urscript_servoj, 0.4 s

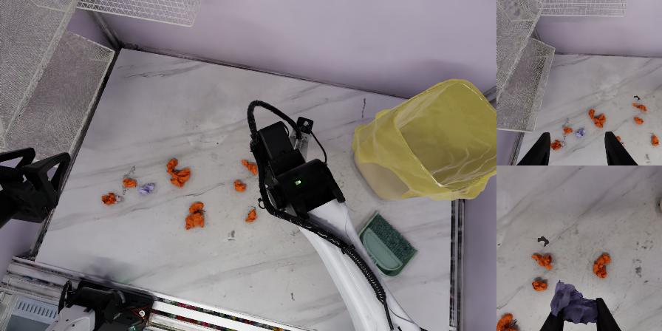R joints 37 120 117 -69 14 41, 401 -48 171, 38 -3 -92, -10 -99 -1, 28. L joints 3 63 93 -67 -2 0, 279 321 389, 80 5 -59, 6 -100 -1, 47. Camera 234 1 770, 25 6 -97, 22 -98 0
servoj([0.6487, 2.0949, 2.0351, -1.2091, 0.2467, 0.7122]) # right
rq_move(178) # right
servoj([0.0437, 1.0910, 1.6180, -1.1657, -0.0277, -0.0084]) # left
rq_move(128) # left

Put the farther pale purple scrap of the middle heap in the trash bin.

servoj([0.4499, 1.8860, 1.9542, -1.1599, 0.2459, 0.4664]) # right
rq_move(190) # right
rq_move(127) # left
